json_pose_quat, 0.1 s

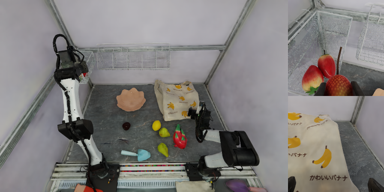R 376 -350 118, 91 -27 -31, -25 -96 11, 96. L 506 440 422, 86 23 -45, 27 -96 1, 31. Camera -121 49 882, 64 0 -77, -1 -100 -1
{"right": {"position": [0.376, -0.350, 0.118], "rotation": [0.117, 0.805, -0.070, 0.577], "gripper": 0.096}, "left": {"position": [0.506, 0.440, 0.422], "rotation": [0.065, -0.844, -0.119, -0.519], "gripper": 0.031}}

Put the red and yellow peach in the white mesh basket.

{"right": {"rotation": [0.117, 0.805, -0.071, 0.577]}, "left": {"position": [0.529, 0.484, 0.439], "rotation": [0.095, -0.811, -0.133, -0.562], "gripper": 0.028}}
